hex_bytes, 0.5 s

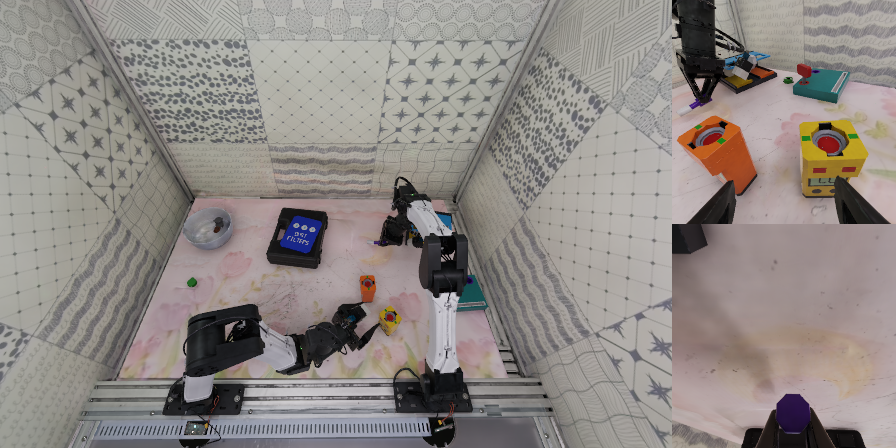R 177 828 588, -33 94 9, -22 2 -98, 19. L 95 785 295, 79 19 59, 58 9 -81, 70. Camera 878, 0 78 63, 100 -1 0

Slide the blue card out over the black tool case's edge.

9E28BF6228DAA43531EA18EC5428147F26A1989501
